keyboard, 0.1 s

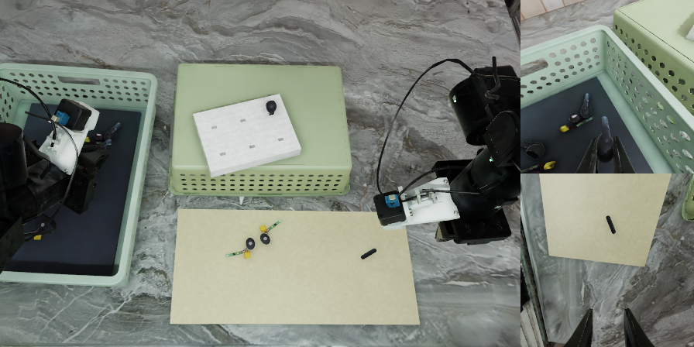R 276 593 218, -3 100 -3, -11 3 99, 30. L -206 643 336, 39 56 73, 87 4 -50, 14. Camera 712, 5 90 44, 100 -6 0

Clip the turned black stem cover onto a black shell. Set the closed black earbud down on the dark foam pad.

R> d2 f1 i1 q2 x1 L> f2 w1 x14
